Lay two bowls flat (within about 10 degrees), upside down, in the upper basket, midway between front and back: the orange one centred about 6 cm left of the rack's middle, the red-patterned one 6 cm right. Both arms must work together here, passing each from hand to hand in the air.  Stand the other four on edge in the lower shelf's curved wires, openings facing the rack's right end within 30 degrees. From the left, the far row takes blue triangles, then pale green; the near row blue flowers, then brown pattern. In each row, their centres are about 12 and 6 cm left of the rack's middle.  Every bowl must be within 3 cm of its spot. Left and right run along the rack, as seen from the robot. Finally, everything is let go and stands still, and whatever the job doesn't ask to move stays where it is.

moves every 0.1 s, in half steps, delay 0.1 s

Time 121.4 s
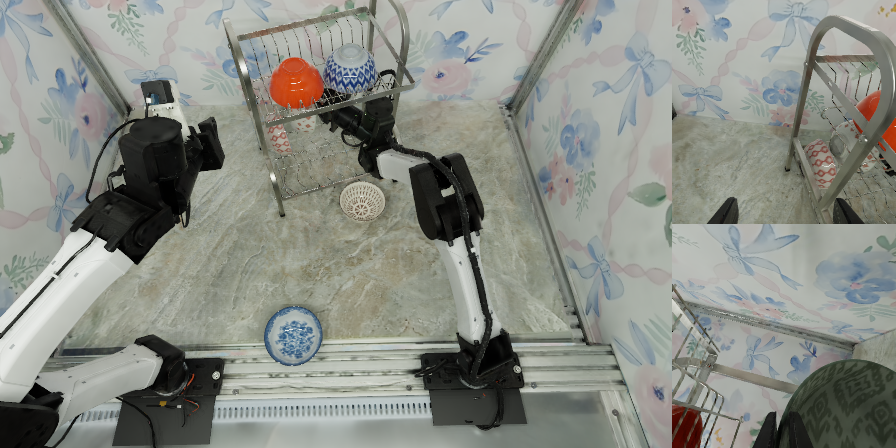C561 R483661428418483555497597525008 L440628370495527596599488508053

R486562505486498498493
R486560505486500498493
R489554505486500498493
R492550506487500499493
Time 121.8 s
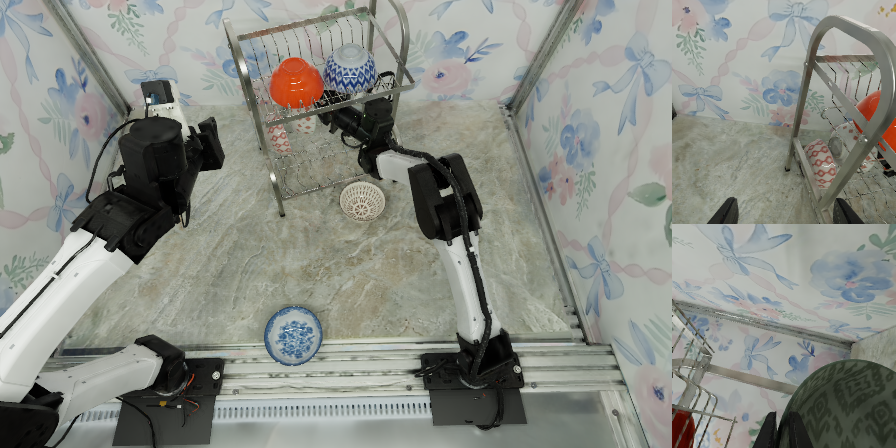C561 R483662428418484555497597524008 L440628370495527596599488508053

R492550506487500499493
R492550506487500499493
R492550506489500498493
R493546505489500498493
R495532503492500499493
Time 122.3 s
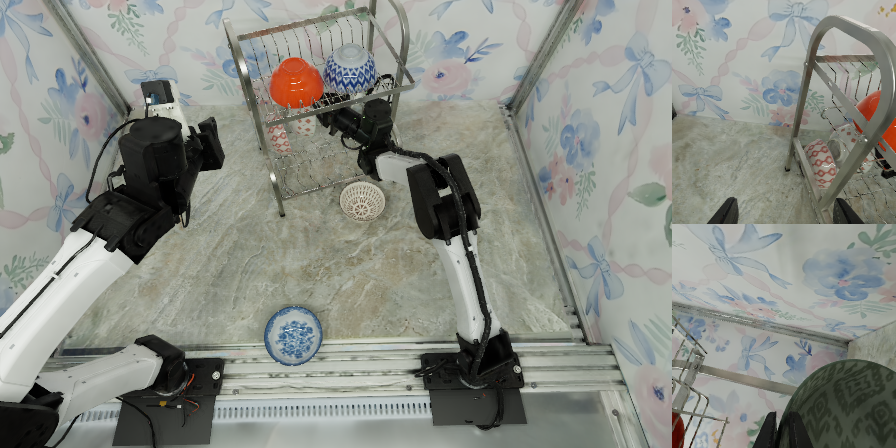C561 R482666428418486555497598521008 L440628370495527596599488508053

R496510501
R497496500
R497492500
R500492500
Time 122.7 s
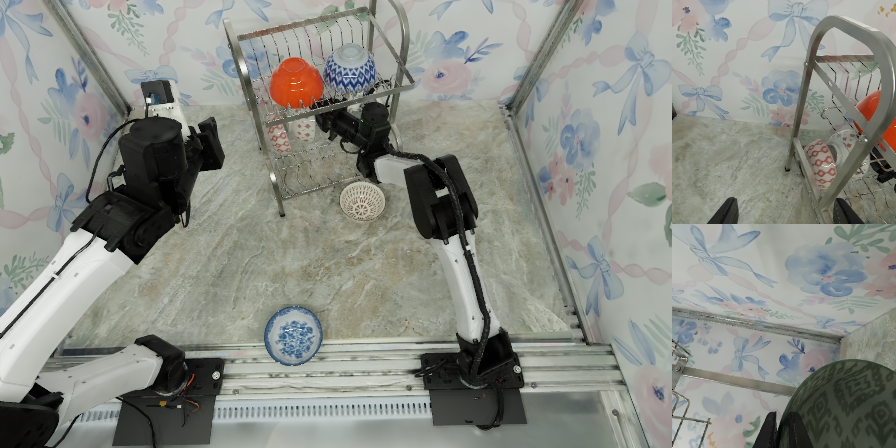C561 R482670429418488555498598518008 L440628370495527596599488508053

R500492500
R500494500
R502494499
R502494499
R500494500
R500494500
R502496499
R500500500499502498493
R497504500
R497510502494502495493
R494514502493502493493
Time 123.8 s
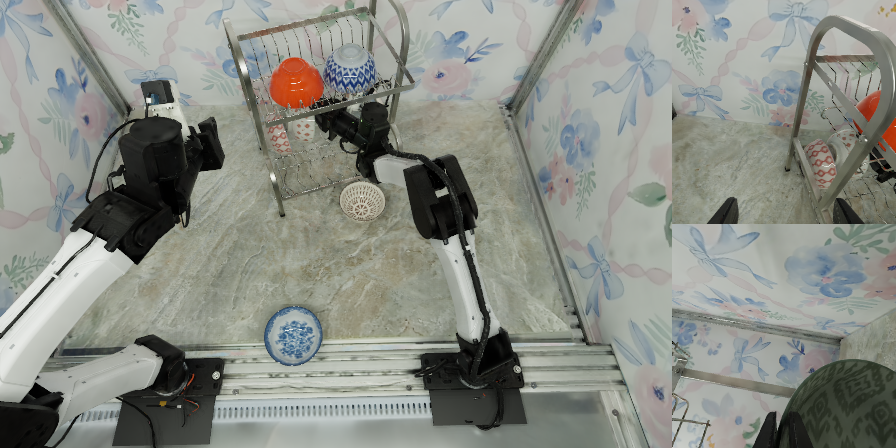C561 R482670429418489556498598517008 L440628370495527596599488508053

R494514502493502493493
R494510502495502493493
R497508502495502493493
R497508502495504493493
